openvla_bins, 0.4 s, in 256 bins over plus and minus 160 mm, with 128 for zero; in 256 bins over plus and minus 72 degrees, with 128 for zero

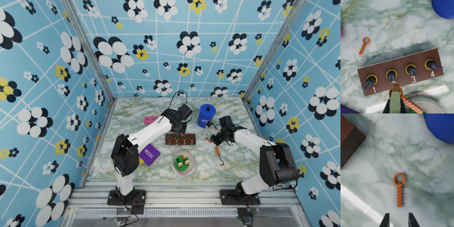R 281 169 922, -25 31 92, 78 -49 38, 21. L 50 95 844, 14 27 95, 96 18 -20, 8. Camera 884, -1 -62 -78

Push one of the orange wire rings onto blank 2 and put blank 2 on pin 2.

128 128 128 128 128 128 61 129 129 127 128 128 128 0
